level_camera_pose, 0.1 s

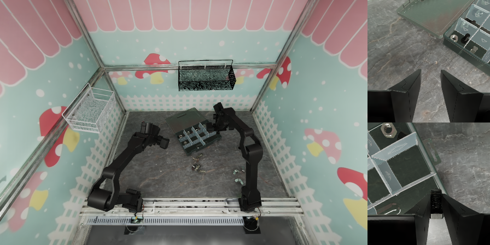R 244 799 584, 3 98 21, 100 -4 4, 11. L -160 739 483, 28 74 61, 91 -1 -41, 24. Camera 895, 0 77 64, 100 0 0
R561700396503598521600496504011 L460685371528574561591499459024

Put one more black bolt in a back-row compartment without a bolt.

R547699403503595531598491518000
